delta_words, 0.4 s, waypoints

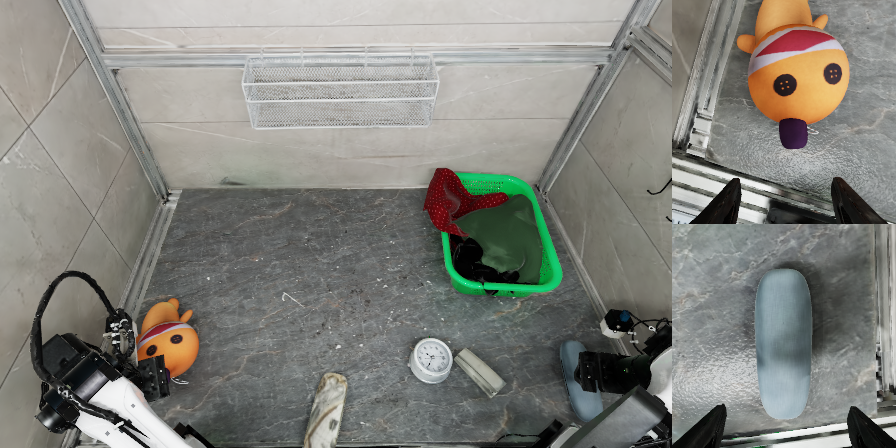R 508 767 259, 5 97 25, 99 -1 -16, 86. L -350 715 239, -13 91 39, 96 1 29, 63. Camera 860, 0 76 65, 100 1 0

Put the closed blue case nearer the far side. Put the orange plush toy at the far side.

R left 2 up 2 away 5 tipaway 2 ccw 1 tipleft 1 open 1 L right 0 tipright 1 open 1
